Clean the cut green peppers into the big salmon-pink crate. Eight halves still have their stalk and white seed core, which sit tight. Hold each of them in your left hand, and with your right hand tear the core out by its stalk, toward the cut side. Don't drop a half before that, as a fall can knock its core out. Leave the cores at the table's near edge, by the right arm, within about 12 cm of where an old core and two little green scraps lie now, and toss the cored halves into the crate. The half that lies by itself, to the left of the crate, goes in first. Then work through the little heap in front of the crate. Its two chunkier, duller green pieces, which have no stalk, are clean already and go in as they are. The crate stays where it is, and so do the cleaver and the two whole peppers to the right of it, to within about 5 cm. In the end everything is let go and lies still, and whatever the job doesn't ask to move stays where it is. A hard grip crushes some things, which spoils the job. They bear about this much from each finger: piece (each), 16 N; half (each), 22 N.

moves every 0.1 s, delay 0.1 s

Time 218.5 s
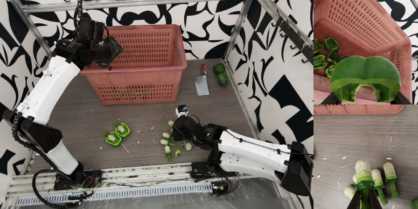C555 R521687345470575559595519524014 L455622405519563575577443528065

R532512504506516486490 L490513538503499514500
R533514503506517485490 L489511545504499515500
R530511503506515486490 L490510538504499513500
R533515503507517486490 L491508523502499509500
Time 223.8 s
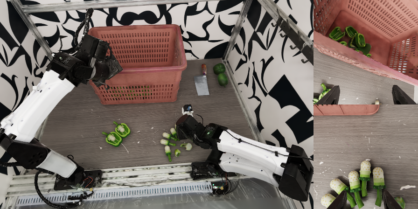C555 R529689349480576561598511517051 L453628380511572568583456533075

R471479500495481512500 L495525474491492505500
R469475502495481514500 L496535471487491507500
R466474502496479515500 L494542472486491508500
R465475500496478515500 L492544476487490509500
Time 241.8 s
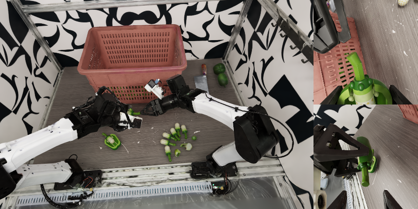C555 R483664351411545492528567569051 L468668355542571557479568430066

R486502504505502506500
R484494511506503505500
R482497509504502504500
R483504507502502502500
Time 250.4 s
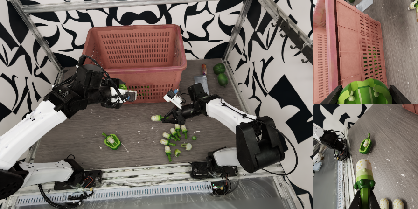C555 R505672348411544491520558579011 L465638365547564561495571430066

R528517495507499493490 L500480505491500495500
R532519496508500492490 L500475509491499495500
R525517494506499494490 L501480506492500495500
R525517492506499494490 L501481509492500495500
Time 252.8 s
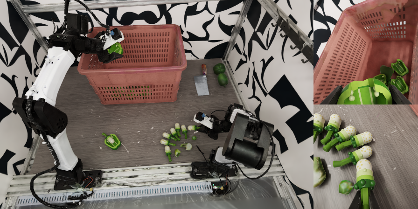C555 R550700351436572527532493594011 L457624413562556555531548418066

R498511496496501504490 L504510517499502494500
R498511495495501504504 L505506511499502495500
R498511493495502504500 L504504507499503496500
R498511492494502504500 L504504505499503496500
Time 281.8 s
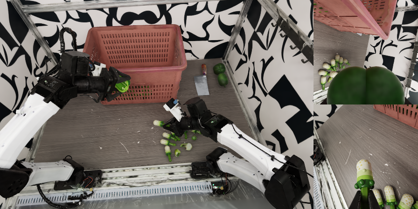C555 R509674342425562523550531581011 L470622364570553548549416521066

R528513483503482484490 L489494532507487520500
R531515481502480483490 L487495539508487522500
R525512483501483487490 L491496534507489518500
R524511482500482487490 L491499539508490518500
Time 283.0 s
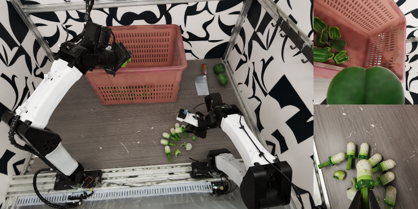C555 R533683341445582514523499597011 L467623394534566567577439521066

R527510481495484488490 L488506553509490515500
R520508481494487491490 L489507543507491512500
R520508480494486491490 L489509544507491513500
R521508479494485490490 L489506547508491514500
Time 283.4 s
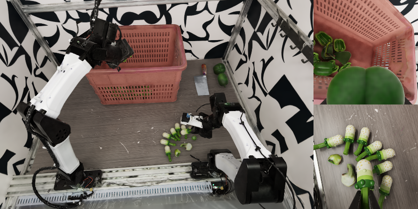C555 R539686341451587512514494599011 L466625404525566571582446522066

R526509479493484489490 L488503555509490515500
R519506479492487491490 L487505544507491513500
R519512479491486491490 L487508527503492510500
R521518478491484491490 L487506512501493507500
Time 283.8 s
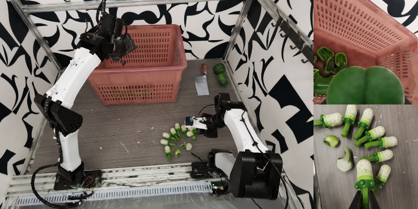C555 R546689341460591511502488599011 L465627417515564575586454522066

R518529478490488493490 L489499508502494505500
R511536477490491496490 L490499508503495504500
R503532477490493498490 L491502508502495504500
R504526480491496499504 L493503508501496503500
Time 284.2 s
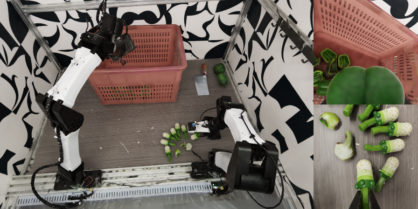C555 R551698340465593507493489599011 L464626417512563577587456523066

R505521484491497500500 L495503507501497502500
R505521482490498500500 L497503505
R503517480490498500500 L498502502
R505518480490498499500
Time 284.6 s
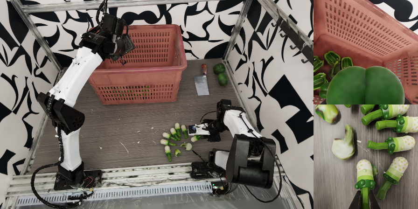C555 R552701341463592507492489599011 L462627419508563577587458525066

R507519481490498497500
R508522481490498497500
R508524481490498496500
R509526481490498496500
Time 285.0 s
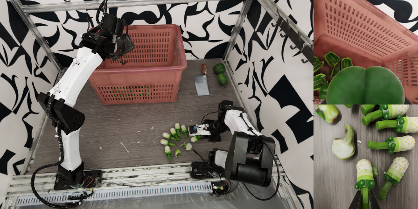C555 R552701341461592508492488599011 L462627419508563577587457525066

R509527480490498495500
R507524480490498495500 L500497499
R506522480489498495500 L500497499
R505519479489498496500 L501497499
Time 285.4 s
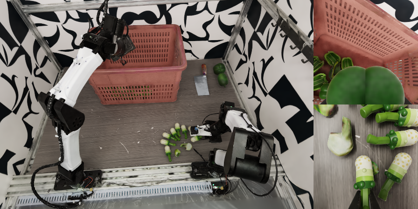C555 R554704341461592509493488599012 L462628419508563577587458526066

R504517478488498496514 L501497498500500500528
R503515478489498496508 L501497498500500500528
R501511478489498497500 L501497498500500500517
R498503481490499500500 L501497499
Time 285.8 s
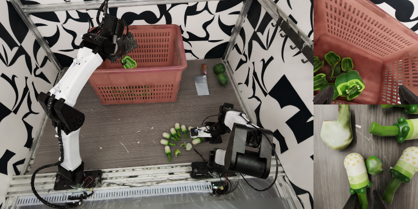C555 R556708341466594507492490599021 L462628419508563577587458526092

R496499485493499502500 L500497499
R494498487494500503500 L500499498
R494498489495500503500 L500503498
R495498492496500502500 L500505498
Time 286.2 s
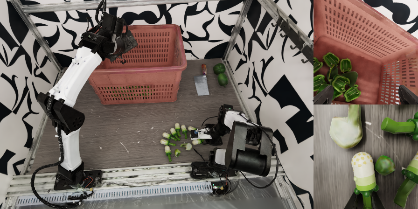C555 R556709337467594501491496600020 L462626419509562578587456525092

R496498495498500502500 L500505499
R498498498 L500504500
L500503500
R499499502 L500502501
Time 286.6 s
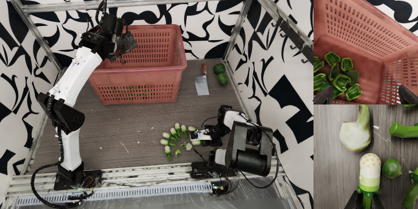C555 R555709335466594498490498600020 L462627419508563577587457525092

R499499503 L500502501
R499499503
R499499503
R499499503
R499499502
R500500502
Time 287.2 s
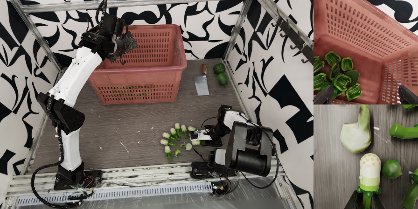C555 R555709336465594498491498600020 L462627419508563577587457526092

R500500502
hold
hold
hold
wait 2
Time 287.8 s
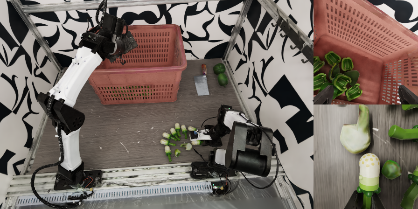C555 R555709336465594499491498600020 L462627419508563577587458526092

hold
hold
hold
hold
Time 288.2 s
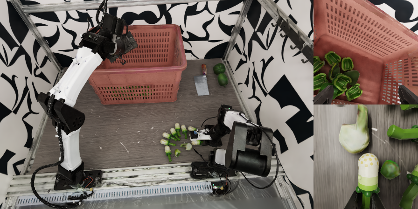C555 R555709336465594499491497600020 L462627419508563577587458526092

hold
R500486501 L496493489
R500472501 L492486477
R502459507499500500532 L487480466
R503454509498500500532 L483470456
R502457506496500501518 L483462452503500498500
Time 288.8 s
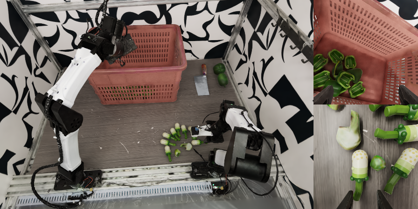C555 R556698341466594504491492599051 L460627414507565576587460527092

R500469500494500501500 L486468460503500498500
R500475499494500501500 L490482473
R501479500494500501500 L494496485
R502479503496500501500 L497505491497500501500
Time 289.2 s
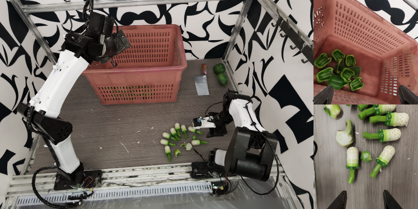C555 R557690344466594502491495599051 L457617406508561579586456525092

R502481504 L498505491497500501500
R501484503 L498502492
R501487501 L499501492
R501489501 L499500493
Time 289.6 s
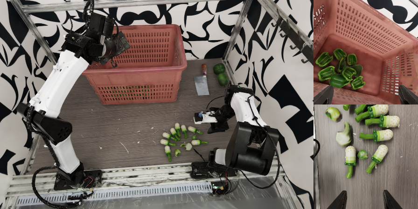C555 R557686346465594501491496599051 L457618405508562578587457526092

R501489501 L499499494
R501489502 L498496495
R501489502 L498495497
R501491501 L498495498
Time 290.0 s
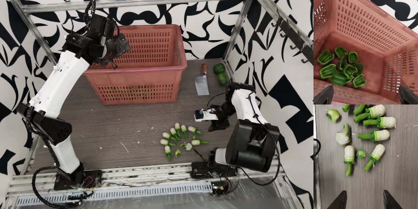C555 R558683348465594500491496600051 L457619404507563577587458526092

R500494499 L499497500
R500495498
R500496497 L501501502
R500496498 L501501502
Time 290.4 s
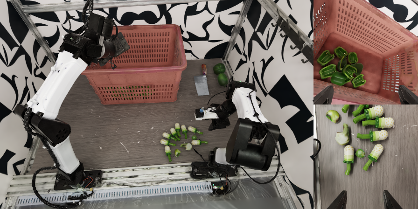C555 R558682348465594500491497600051 L456618403508563577587457526092

R500496498 L501501501
R500497499 L501501501
R500498499
hold
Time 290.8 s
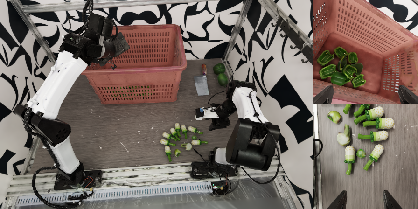C555 R558681348465594499491497600051 L456618403508563577587457526092

hold
hold
hold
hold
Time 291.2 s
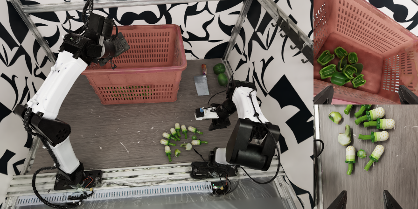C555 R558681347465594499490498600051 L456618403508563578587457526092

hold
hold
hold
hold
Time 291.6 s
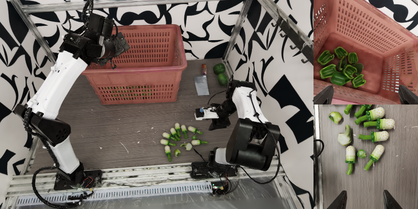C555 R558681348465594499490498600051 L456618403508563578587457526092

hold
hold
hold
hold
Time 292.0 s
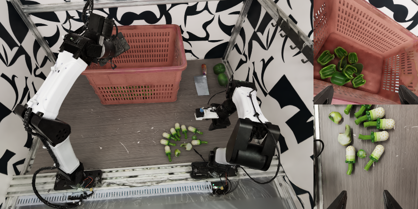C555 R558681348465594499490498600051 L456618403508563578587457526092

hold
hold
hold
hold
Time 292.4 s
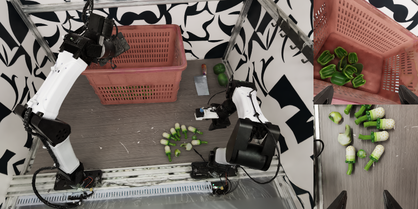C555 R558681348465594499490498600051 L456618403508563578587457526092

done
